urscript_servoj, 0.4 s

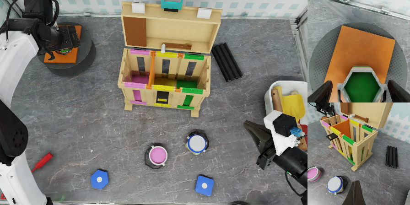R joints -7 39 32 -25 -41 -24, 249 -226 208, 72 57 -40, 62 -78 2, 0. L joints 1 128 112 -45 -8 -13, 549 335 102, 47 15 -87, 29 -96 -1, 86. Camera 122 1 729, 33 2 -94, 3 -100 -1
servoj([-0.1202, 0.6782, 0.5561, -0.4382, -0.7206, -0.4155]) # right
rq_move(255) # right
servoj([0.0104, 2.2316, 1.9505, -0.7859, -0.1356, -0.2328]) # left
rq_move(6) # left

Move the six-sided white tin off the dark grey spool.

servoj([0.0114, 2.2331, 1.9436, -0.7563, -0.1300, -0.2258]) # left
rq_move(4) # left
